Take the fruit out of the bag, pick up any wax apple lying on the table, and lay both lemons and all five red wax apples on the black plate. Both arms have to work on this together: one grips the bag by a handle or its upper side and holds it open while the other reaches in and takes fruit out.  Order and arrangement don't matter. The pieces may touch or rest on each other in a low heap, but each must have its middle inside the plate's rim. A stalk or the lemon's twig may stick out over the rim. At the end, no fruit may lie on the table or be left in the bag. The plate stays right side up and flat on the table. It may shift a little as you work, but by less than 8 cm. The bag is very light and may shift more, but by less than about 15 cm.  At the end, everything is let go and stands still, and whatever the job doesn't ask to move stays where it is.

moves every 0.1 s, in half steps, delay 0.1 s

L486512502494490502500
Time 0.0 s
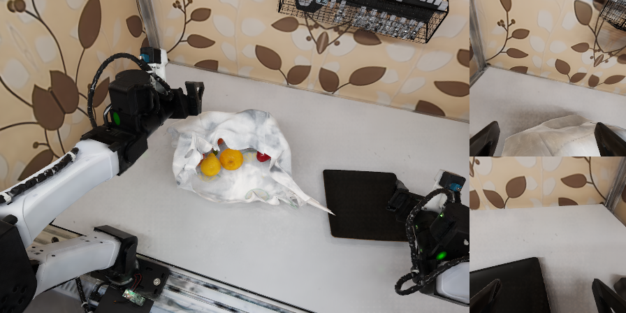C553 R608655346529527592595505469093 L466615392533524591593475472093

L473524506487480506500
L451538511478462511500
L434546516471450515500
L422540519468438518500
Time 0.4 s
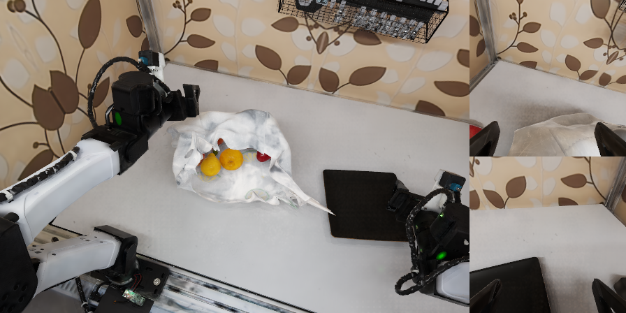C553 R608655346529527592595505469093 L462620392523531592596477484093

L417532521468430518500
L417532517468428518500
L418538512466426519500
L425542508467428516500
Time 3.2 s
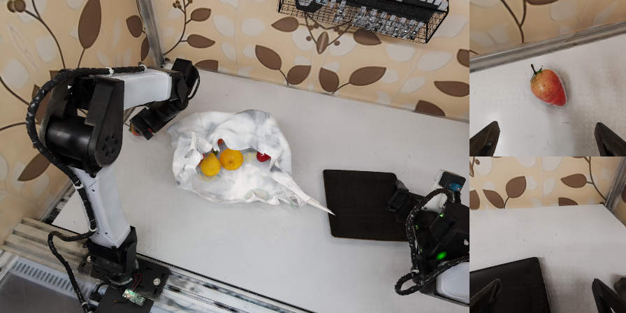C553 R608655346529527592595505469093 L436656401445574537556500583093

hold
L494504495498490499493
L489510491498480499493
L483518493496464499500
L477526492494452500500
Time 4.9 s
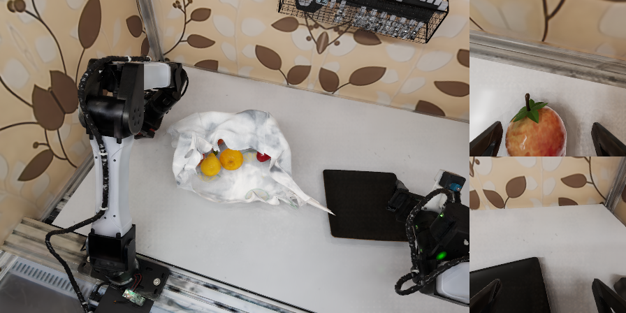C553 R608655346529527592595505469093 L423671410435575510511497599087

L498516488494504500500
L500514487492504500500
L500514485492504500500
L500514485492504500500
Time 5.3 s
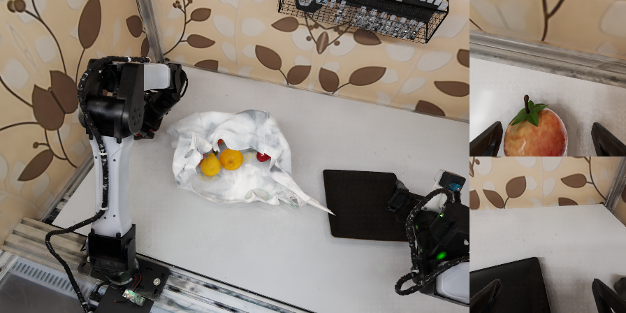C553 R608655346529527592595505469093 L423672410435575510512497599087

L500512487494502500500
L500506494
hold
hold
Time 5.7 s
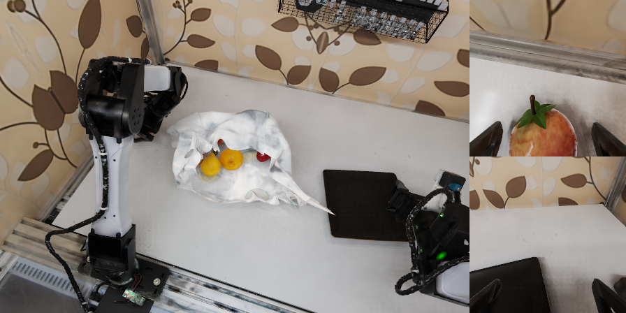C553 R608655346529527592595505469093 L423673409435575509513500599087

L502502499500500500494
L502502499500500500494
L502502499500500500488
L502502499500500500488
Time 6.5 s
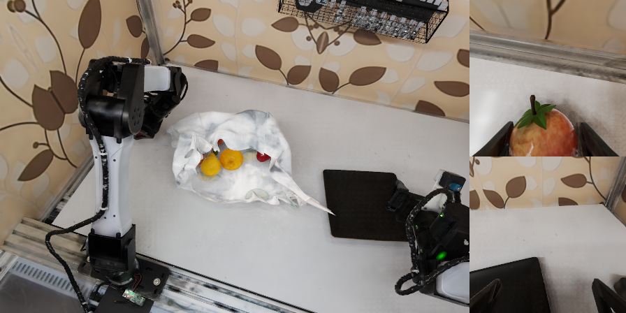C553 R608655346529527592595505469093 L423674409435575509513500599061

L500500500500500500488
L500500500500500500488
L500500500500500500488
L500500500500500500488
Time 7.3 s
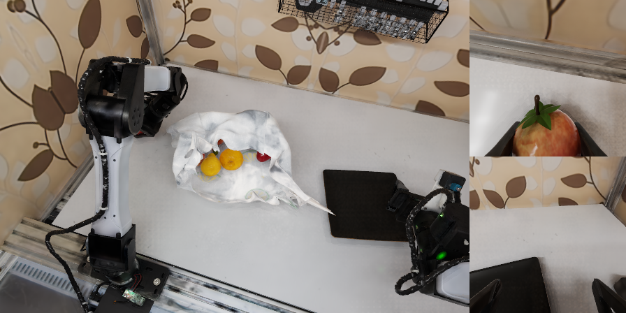C553 R608655346529527592595505469093 L423674409435575509513500599049

L503468489492510502504
L511428488490520503500
L517390487493528504500
L529354493502544506500
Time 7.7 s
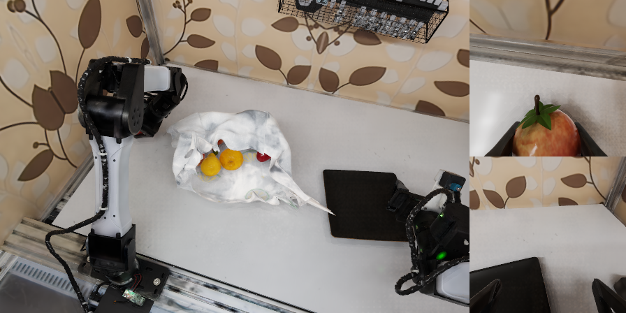C553 R608655346529527592595505469093 L423672408435575508517504598049

L540334500510556505500
L548332494511572509500
L556338493512584511500
L562346483510590512500
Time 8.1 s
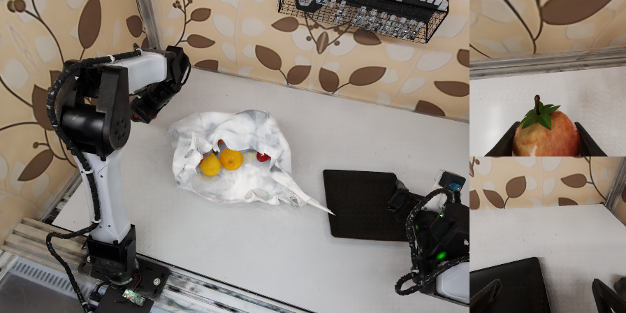C553 R608655346529527592595505469093 L429651405439574528544502590050

L565348480510592512500
L571352480513594509500
L579360478512594507500
L587378471512592505500
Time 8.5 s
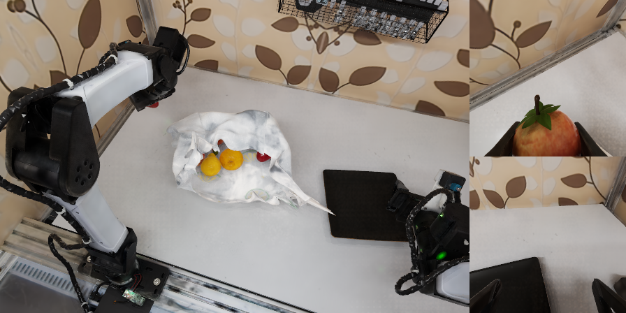C553 R608655346529527592595505469093 L437630400453570554578504563050

L594394465512590505500
L620410455511582501500
L642416446510576497500
L669430444510572493500
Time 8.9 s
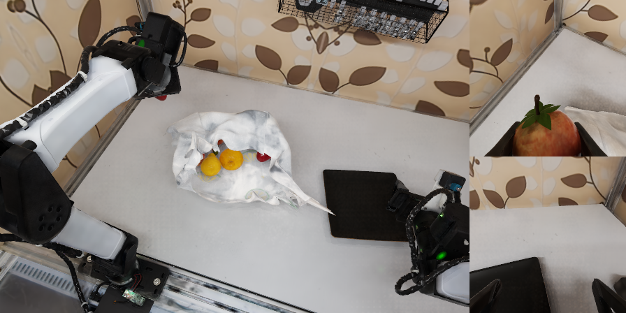C553 R608655346529527592595505469093 L451616394478567570597505525050

L677434444513570488500
L679438441514568485500
L679440441514566483500
L684440444513566481500
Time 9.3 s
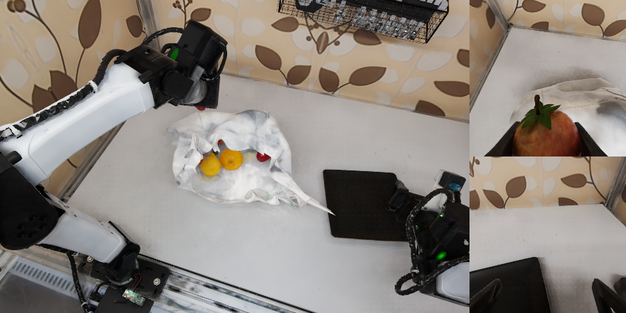C553 R608655346529527592595505469093 L479613384505568573599506488050

L692446450513568479500
L685470456509558481500
L676486461507550481500
L662506468503520482500
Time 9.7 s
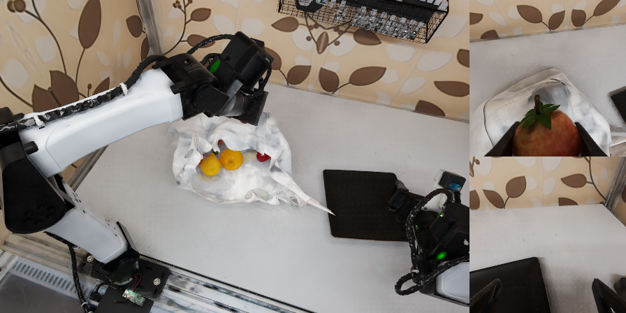C553 R608655346529527592595505469093 L506614375529569567590505457050

L653518474499496484500
L650532479497482484500
L642544486497476484500
L626558489495474489500
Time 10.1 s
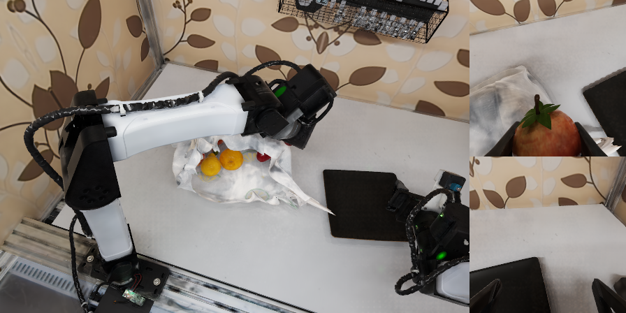C553 R608655346529527592595505469093 L531626369530572562587505452050

L618566489493474492500
L612560489494476494500
L605558487493478496500
L598546491495482491500
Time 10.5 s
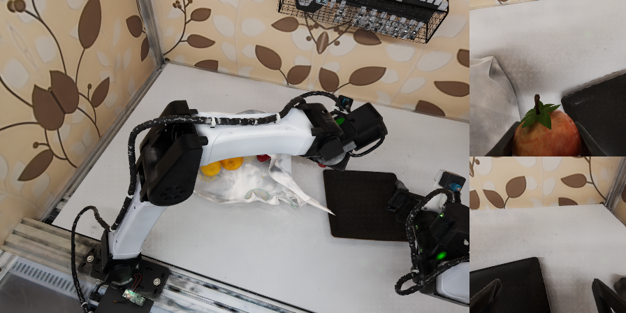C553 R608655346529527592595505469093 L551643367522576561591506460050

L593540495496484487500
L573536499501488483500
L564534504504494480500
L540540502505496482500
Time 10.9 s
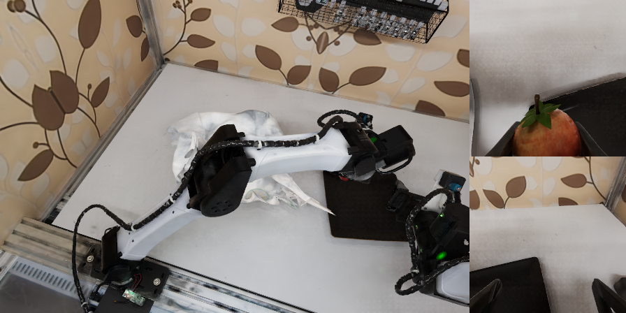C553 R608655346529527592595505469093 L565655366520578560594503465050

L535546504505498482500
L524554503504498486500
L519554500503498489500
L515540500503498491500
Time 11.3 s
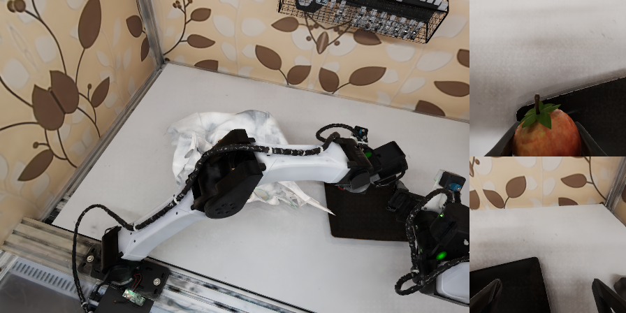C553 R608655346529527592595505469093 L566666365520577560594503466050

L512528498502498493500
L515508500504500493500
L515500500504500493500
L513498500502500493500
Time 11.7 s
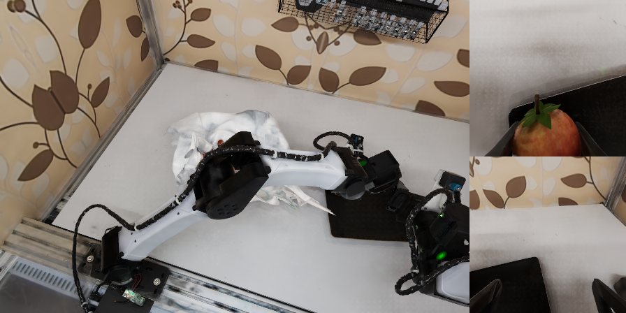C553 R608655346529527592595505469093 L566671365519577560594503466050

L510498499
L510498499
L510498499
L510496499
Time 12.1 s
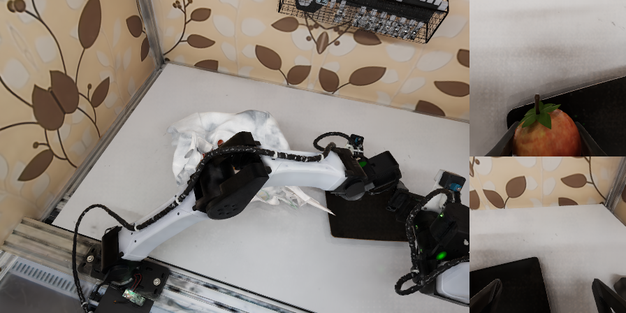C553 R608655346529527592595505469093 L566672365520577561594502466050

L508498498
L506498498
L506498498
L504498499
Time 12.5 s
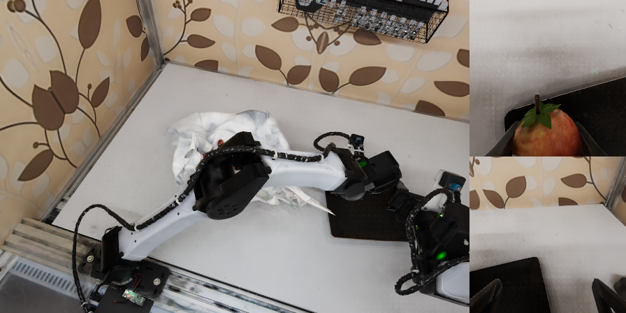C553 R608655346529527592595505469093 L567671366521576561594501466050

hold
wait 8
L499496498501500502519
L495494497499500502519
L486482494498500507512
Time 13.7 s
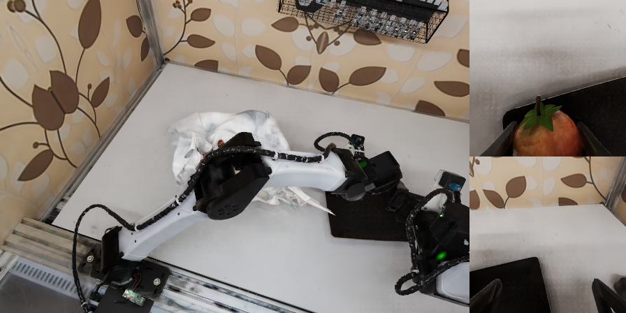C553 R608655346529527592595505469093 L567671365522576561594501466061

L474474491498498513500
L472436490498500513500
L473404487500500513500
L470372490508506512500
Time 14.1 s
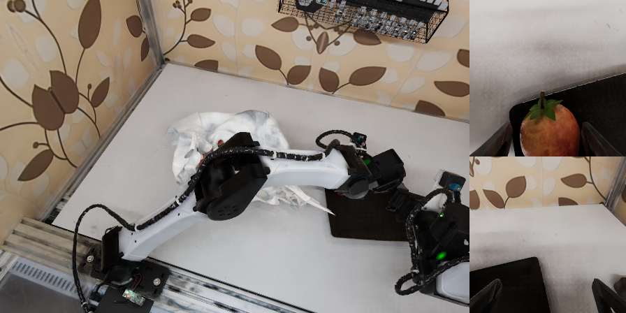C553 R608655346529527592595505469093 L566668364519578560594504466067

L463348497516510512500
L431330500530522524500
L406308506545532532500
L376306504553536543500
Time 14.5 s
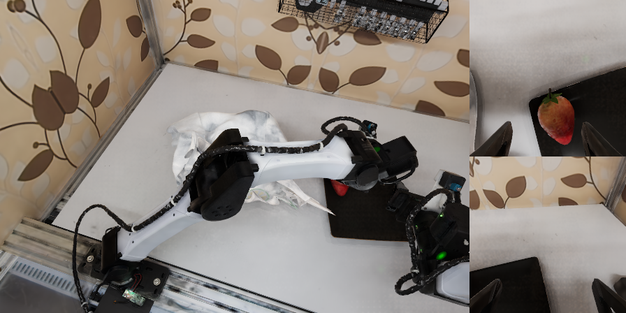C553 R608655346529527592595505469093 L562652363517576563591513460067

L363318504554538546500
L366356507549538552500
L367390511543538560500
L371418514540536563500
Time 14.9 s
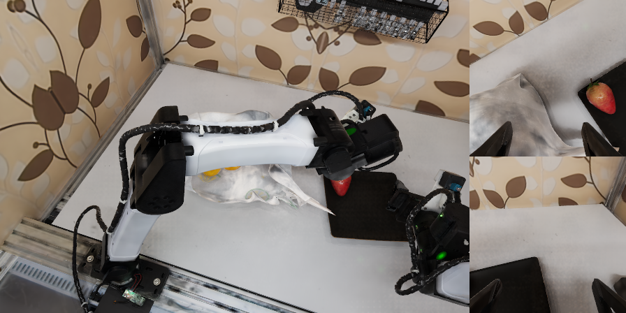C553 R608655346529527592595505469093 L543629361516565575575541449067

L372434518539534566500
L374442519538532562500
L379444522538530555500
L394462524535524546500
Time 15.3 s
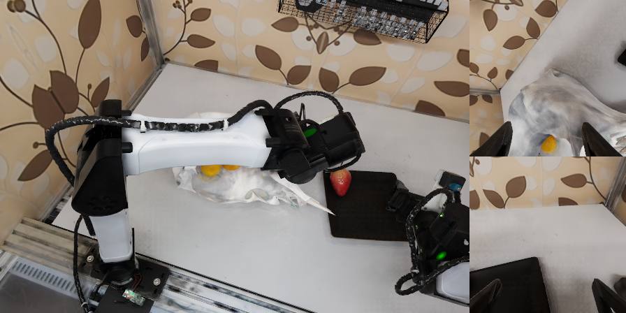C553 R608655346529527592595505469093 L525623361511558581546569444067

L411482523531520539500
L441516518523514528500
L458542515517510522500
L472548511513508517500
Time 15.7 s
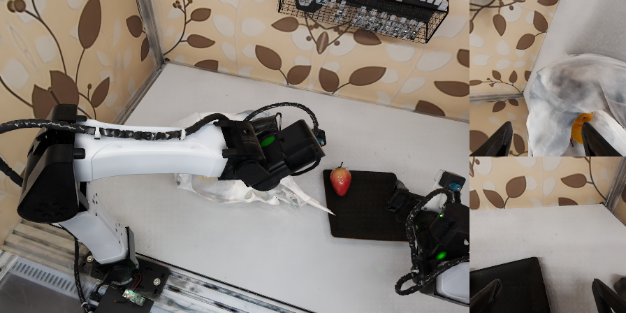C553 R608655346529527592595505469093 L512625363509551585523582448067

L476542509510504512500
L478522511508502506500
L478514511507498504500
L480504510507498502500
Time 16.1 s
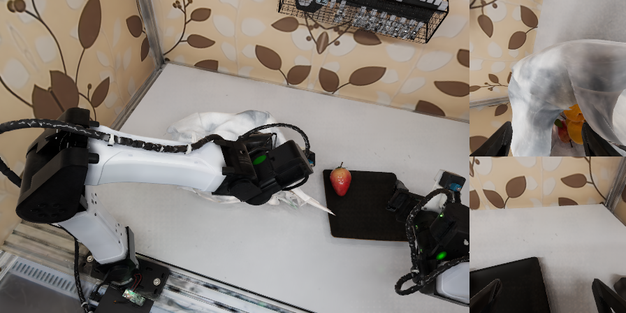C553 R608655346529527592595505469093 L510635363508551586512585448067

L481496508506496500500
L484492509506496500500
L484490509506496500500
L483490507506496498500
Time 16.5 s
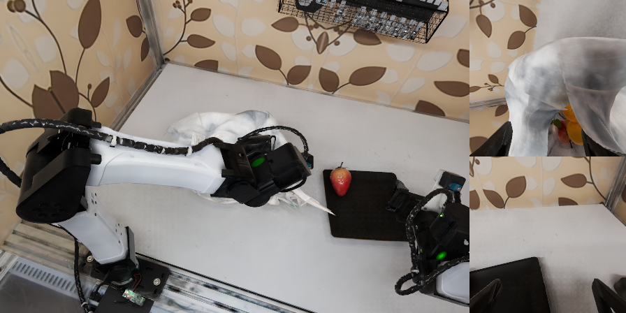C553 R608655346529528592595505469093 L510636363508551586511585449067

L483492507506496498500
L485492507
L489488505
L495486504
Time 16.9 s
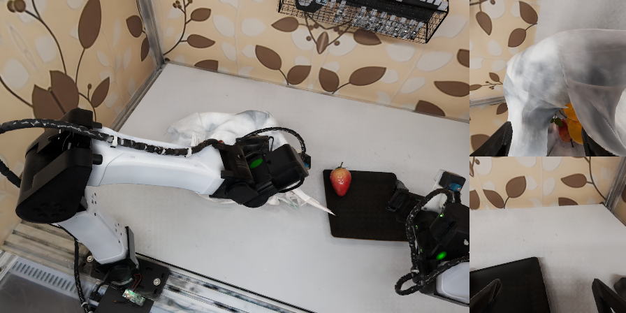C553 R608655346529528592595505469093 L508637363507549587511586450067

L498490501
hold
hold
hold
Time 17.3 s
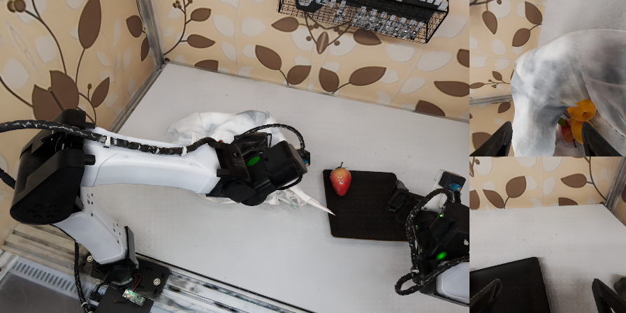C553 R608655346529528592595505469092 L508635364507548587513586451067

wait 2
L505500511500504500525
L511496524499506498525
L508496546499506498513
L507496558499508496500
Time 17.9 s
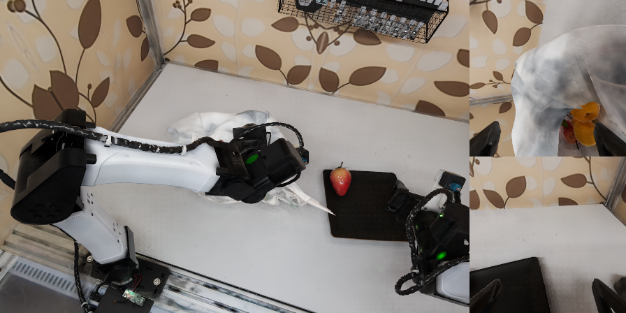C553 R608655346529528592595505469092 L507635366507547588512587452091

L503500558498508499500
L503504549498506499500
L506504534498506499500
L505508524496504499500
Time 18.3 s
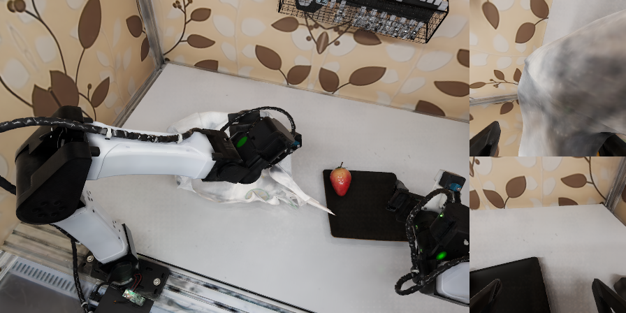C553 R608655346529528592595505469092 L504634376505547588513587453092

L508512512496506499500
L512512507496506499500
L515512502496506499500
L515512500496506499500
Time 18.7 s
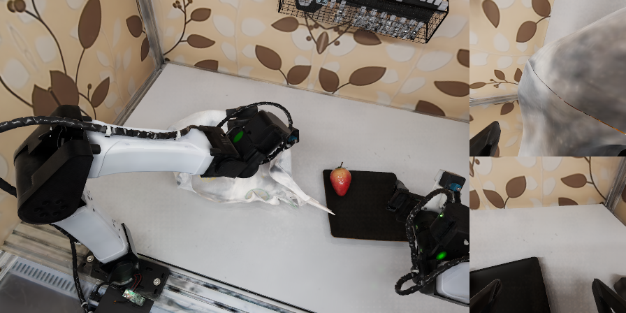C553 R608655346529528592595505469092 L503634378505547588513587453092

L515512500496504499500
L515512500
L513510500
L511506501
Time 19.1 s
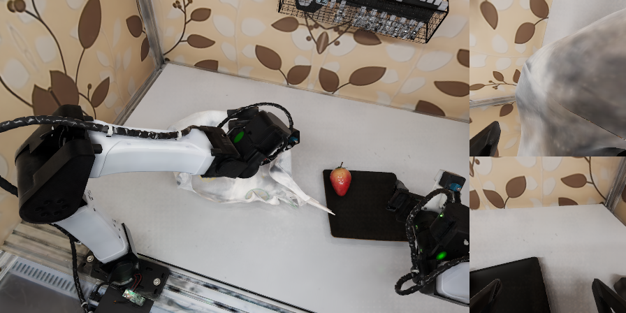C553 R608655346529528592595505469092 L504635378506548587512587452092

L506498500
L504494501
L504492501
L502492501
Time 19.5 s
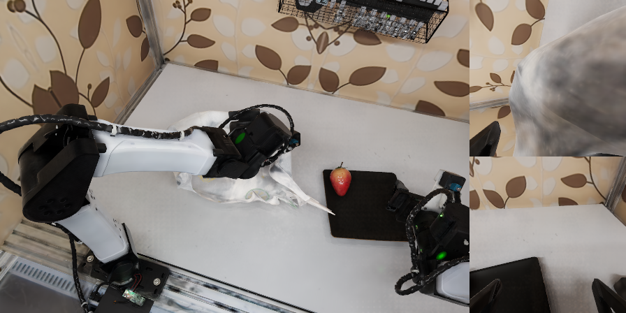C553 R608655346529528592595505469092 L505636378506549587511586450092

L502492501
L502496501
hold
hold
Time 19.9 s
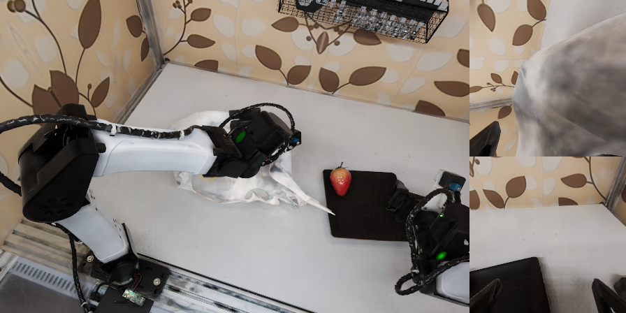C553 R608655346529528592595505469092 L505635378507549587512586451092

hold
L501494502502506508492
L501488502503514518492
L501478504504522528484
L501468504507526536484
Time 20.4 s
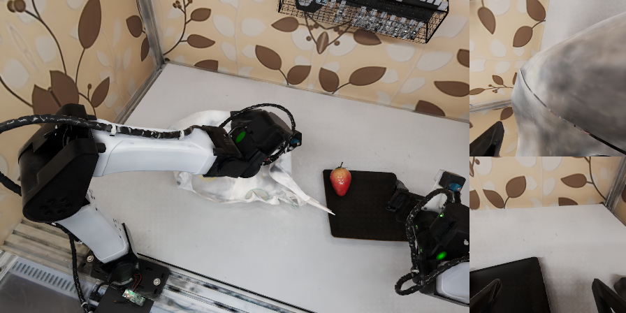C553 R608655346529528592595505469092 L505635378507549587507587451082

L499456504509528537484
L497446505510530534484
L495442506510530534484
L496442507510530533484
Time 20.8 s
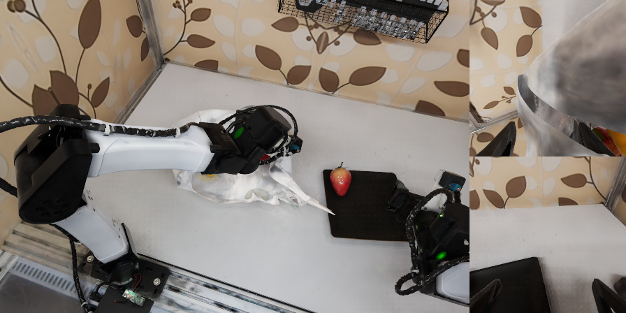C553 R608655346529528592595505469092 L506632379510548587485587453057

L498448507509528531484
L495454506509526529484
L493464504506522525484
L491470505504518520484
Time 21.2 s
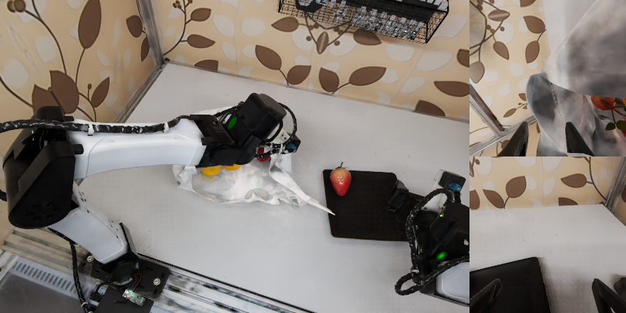C553 R608655346529528592595505469092 L506626381514546587468586460032

L492470507500512513484
L490474507496508507485
L488484510492506509488
L485494511490504509490
